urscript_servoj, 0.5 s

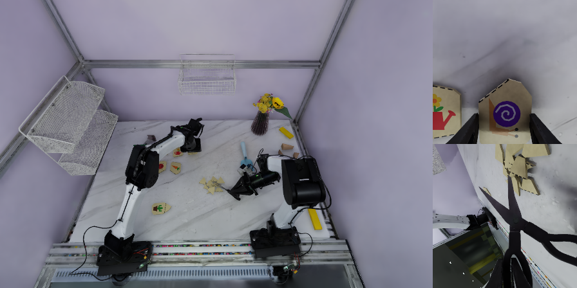R joints -1 92 41 -55 -61 -2, 188 -157 90, -13 88 -45, -21 -47 -86, 8. L joints -32 141 118 -47 -10 -29, 484 25 28, 38 -5 -93, -5 -100 3, 54. Camera -179 -38 904, 62 -6 -79, -10 -100 0
servoj([-0.0198, 1.6098, 0.7204, -0.9629, -1.0732, -0.0415]) # right
rq_move(232) # right
servoj([-0.5671, 2.4553, 2.0581, -0.8205, -0.1692, -0.5034]) # left
rq_move(109) # left

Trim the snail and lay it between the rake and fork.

rq_move(255) # right
servoj([-0.5764, 2.4740, 2.0499, -0.8410, -0.1680, -0.4814]) # left
rq_move(61) # left
